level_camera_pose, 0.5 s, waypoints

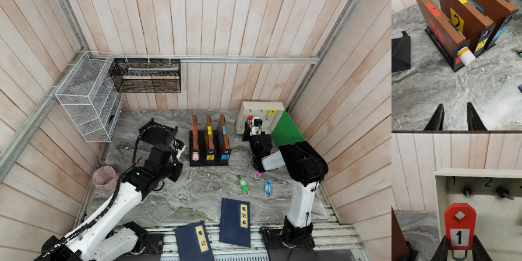R 294 729 628, -7 -1 100, 100 -2 7, 29. L -64 687 368, 38 70 61, 84 1 -53, 27. Camera 878, 1 78 62, 100 -1 0
R573682407493499600600498507029 L484672342538570561584501447027

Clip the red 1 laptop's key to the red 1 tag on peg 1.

R575683413496498600600500504000 L484672342538570561584500446028
